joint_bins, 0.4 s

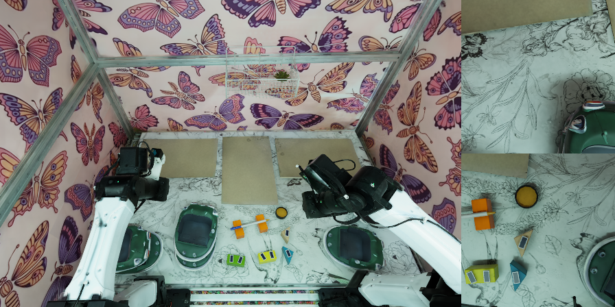R joints 44 72 84 -84 12 35, 198 -162 258, 36 7 -93, 12 -99 -2, 45. L joints 1 67 69 -61 6 8, 285 292 228, 52 -10 -85, -16 -99 2, 25. Camera -116 61 883, 63 1 -77, -1 -100 -2

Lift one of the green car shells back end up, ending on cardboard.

159 149 131 138 139 165 116 139 127 101 167 139 140 64
